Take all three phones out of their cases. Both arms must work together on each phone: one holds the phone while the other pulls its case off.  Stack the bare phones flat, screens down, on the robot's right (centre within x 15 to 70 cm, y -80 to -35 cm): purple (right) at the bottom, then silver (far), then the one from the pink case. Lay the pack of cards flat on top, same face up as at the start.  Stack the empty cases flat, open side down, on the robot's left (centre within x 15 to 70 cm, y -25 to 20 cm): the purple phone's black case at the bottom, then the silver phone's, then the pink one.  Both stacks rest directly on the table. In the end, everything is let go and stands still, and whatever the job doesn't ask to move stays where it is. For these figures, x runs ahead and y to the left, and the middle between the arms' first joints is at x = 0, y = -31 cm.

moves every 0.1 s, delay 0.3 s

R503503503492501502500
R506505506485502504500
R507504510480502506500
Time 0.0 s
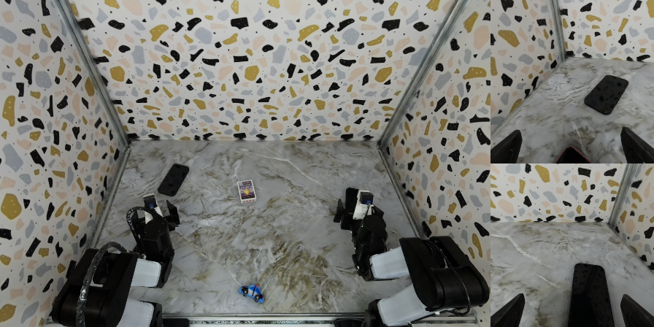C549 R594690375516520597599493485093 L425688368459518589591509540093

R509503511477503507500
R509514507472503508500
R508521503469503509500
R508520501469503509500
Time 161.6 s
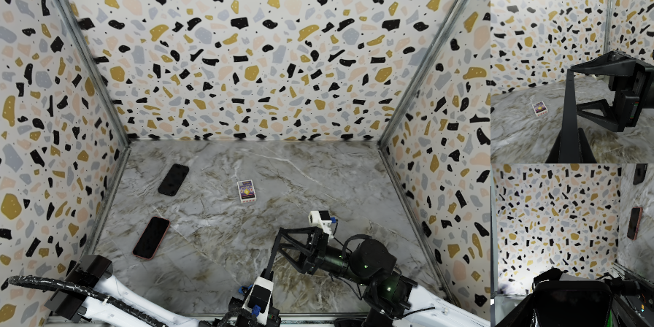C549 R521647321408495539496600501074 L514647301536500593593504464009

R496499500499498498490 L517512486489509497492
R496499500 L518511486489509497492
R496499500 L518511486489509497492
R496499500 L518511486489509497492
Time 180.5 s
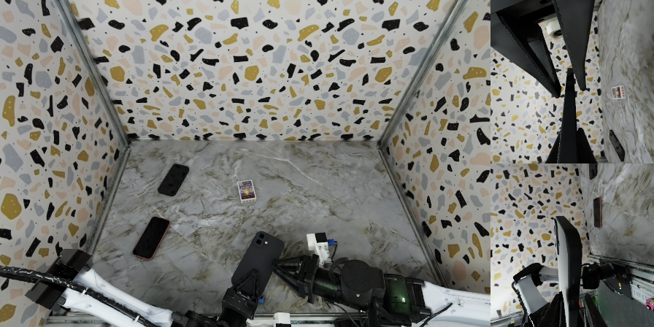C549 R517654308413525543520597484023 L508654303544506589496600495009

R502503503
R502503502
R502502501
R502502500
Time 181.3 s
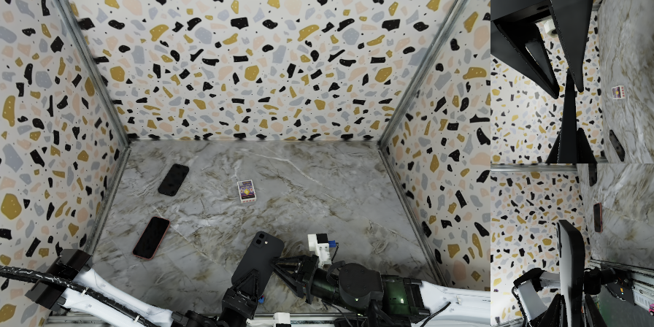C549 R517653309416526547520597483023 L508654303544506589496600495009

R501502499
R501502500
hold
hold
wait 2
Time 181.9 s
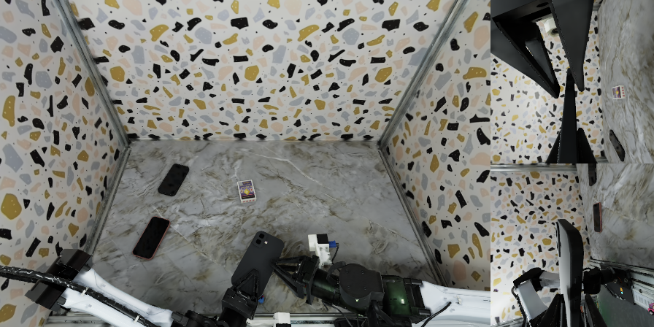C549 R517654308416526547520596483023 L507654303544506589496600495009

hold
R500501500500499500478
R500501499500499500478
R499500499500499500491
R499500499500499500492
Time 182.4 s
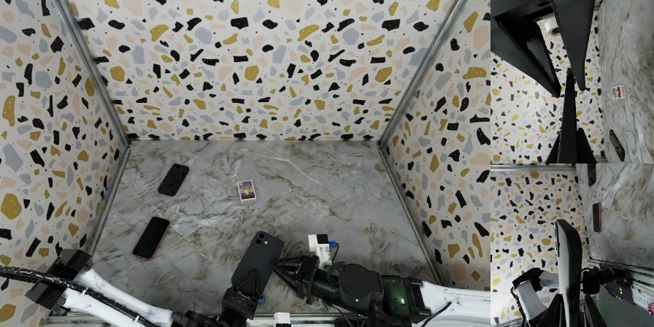C549 R517654308416526547521596483016 L507654303544506590497600495009

R499500499501499500492
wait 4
R499500499501500500514
R499500500501500500510
R500500500500500500506
hold
hold
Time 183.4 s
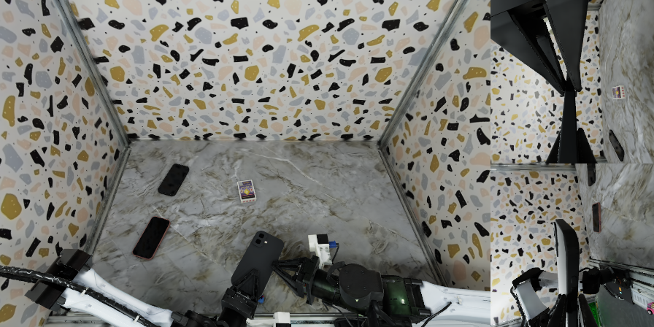C549 R517654308416526547521596484015 L507654303544506590497600495009

hold
hold
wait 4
R501500500
hold
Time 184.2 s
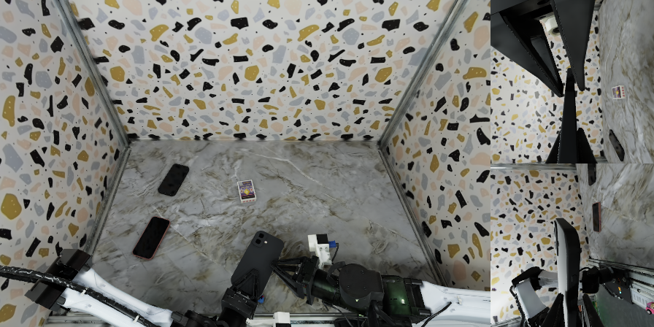C549 R517654308415526546521596484019 L507654303544506590497600495009

hold
hold
hold
R501500500501500500482
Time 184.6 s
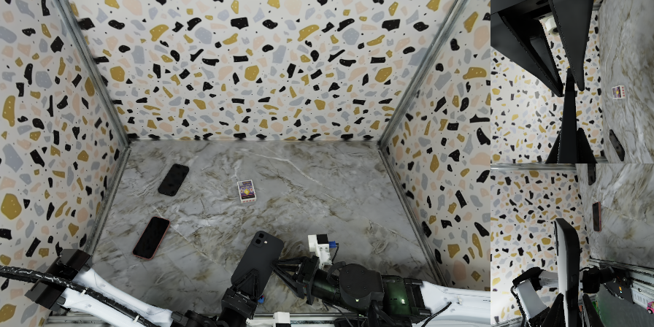C549 R517654308415526546521596483019 L507654303544506590497600495009

R501501500501500499482
R501500500501500499492
R501500501501500500492
R501500501501500500492
hold
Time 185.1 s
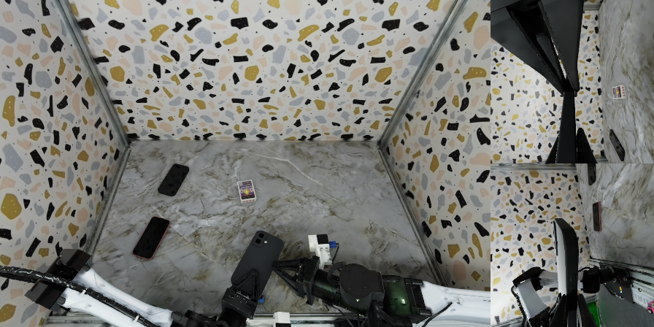C549 R518654308415526546521596483009 L507654303544506590497600495009

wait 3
R500500499500500499514
R500500499500500499510
R500500500500500500507
hold
R499503501
R499503500
R499503500
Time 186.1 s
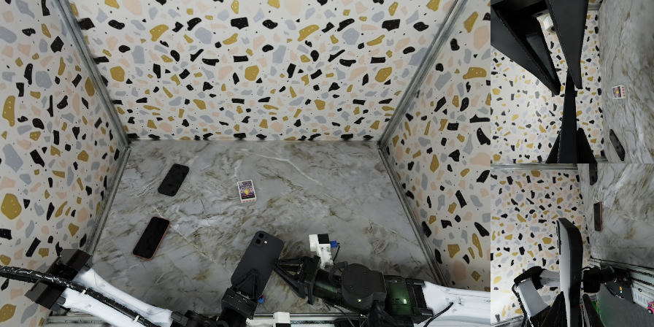C549 R518653308415525546520597484019 L507654303544506590497600495009

R499502500
R499502501
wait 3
R500500499
R501500499
hold
hold
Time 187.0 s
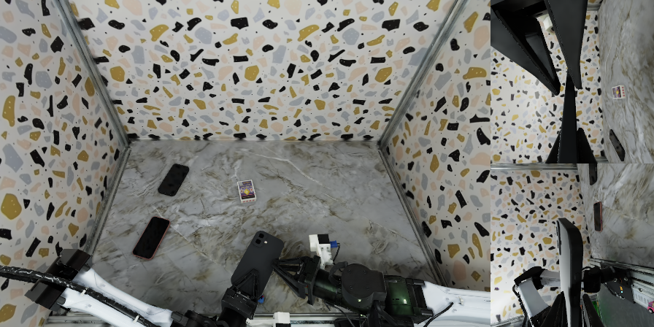C549 R518653308415525546520597484019 L507654303544506590496600495009

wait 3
R500501500500500499482
R500501500500500499482
R500499500501500500493
R500499500501500500493
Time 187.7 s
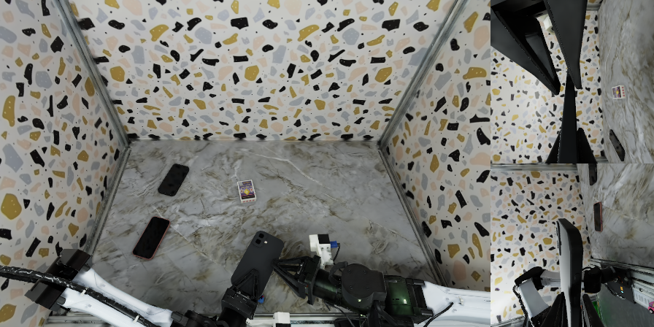C549 R518653308415526546520596483014 L507654303544506590497600495009

R500499500501500500493
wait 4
R500499500500500500514
R500499500500500500511
R500499500500500500507
hold
hold
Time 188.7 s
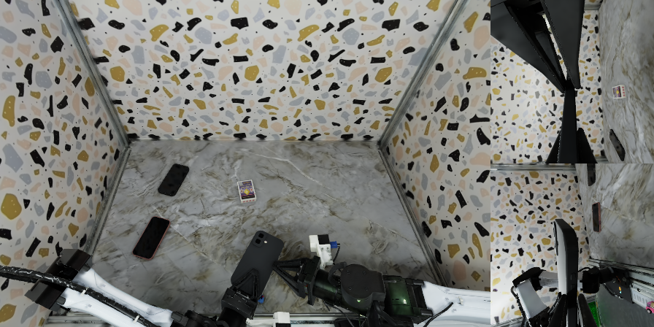C549 R518654308416526547521596483014 L507654303544506590497600495009

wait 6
R501498499
hold
hold
hold
hold
hold
R500498500
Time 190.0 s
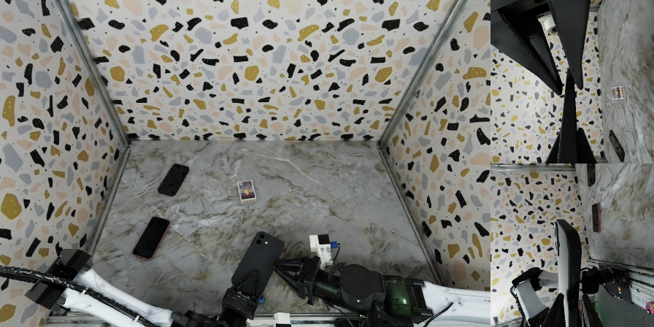C549 R518654308416527547521596483018 L508655303545506589496600495009

R500498500
hold
hold
R500499500500500501482
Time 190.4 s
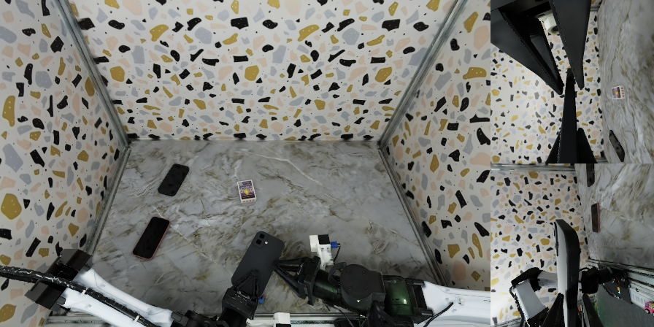C549 R518654308416527547522596483018 L508654303545506589496600495009

R500499500500500501482
R500499500500500500493
R500499500501500500493
R500499500501500500493
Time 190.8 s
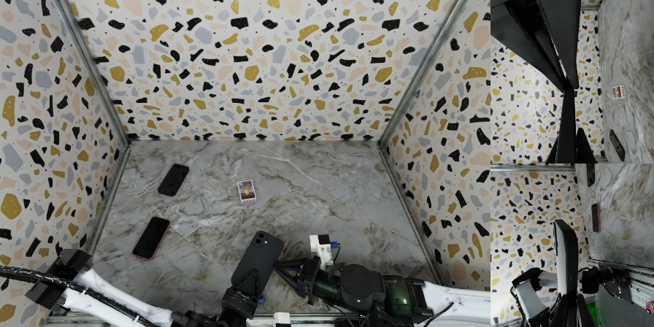C549 R518654308416527547521596483008 L507654303544506590496600495009

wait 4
R500499500501500500514
R500499500501500500511
R500499500501500500507
hold
hold
hold
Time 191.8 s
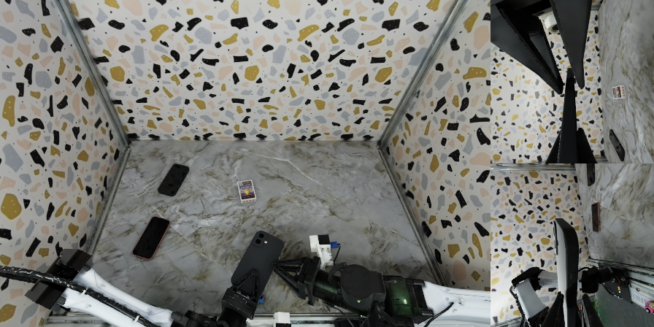C549 R518654308416527546522596484018 L507654303544506590497600495009

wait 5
R501499500
hold
hold
hold
hold
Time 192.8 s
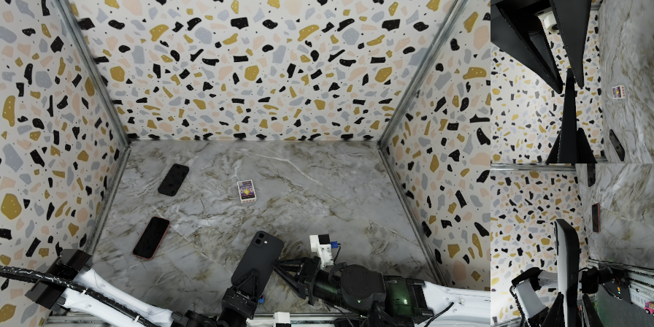C549 R518654308416527547521596484018 L507654303544506590497600495009

hold
R500501499499500500482
R500501499499500500482
R500501499499500500495
R500504500
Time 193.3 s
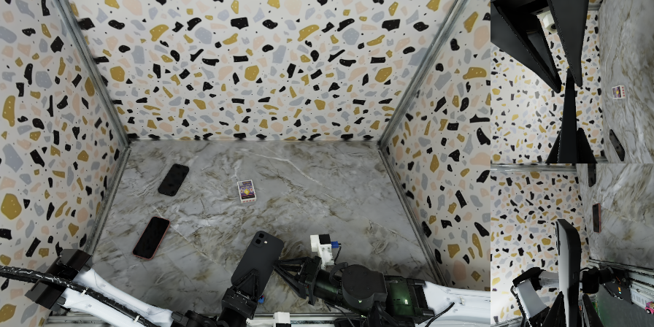C549 R518653308416526547521596484012 L507654303544506590497600495009

R500504500
R500504500
R500503500
R500503500
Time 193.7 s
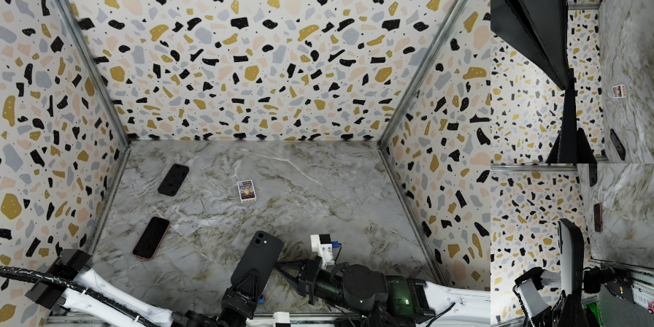C549 R519653308416526547520597484000 L507654303544506590496600496009

R500503500
R500503500
R500502500
R500502499
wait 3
R505500497500499500540
R510498494500499500540
R515496492500500500540 L502499499497500493492
R517495491500500500540 L503499498493499486492
R514497495501502501540 L505498497490499481492
R511498498502502503526 L506498497489498479492
